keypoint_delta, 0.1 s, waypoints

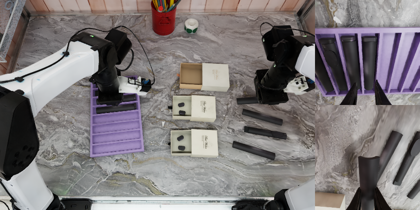R 313 621 294, 9 100 1, 3 1 -100, 20. L -142 631 297, -1 100 -2, 11 -2 -99, 28. Camera 693, -1 92 40, 100 1 0

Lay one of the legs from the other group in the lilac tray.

R489480483511499488517498529 L500492506501500507503499498
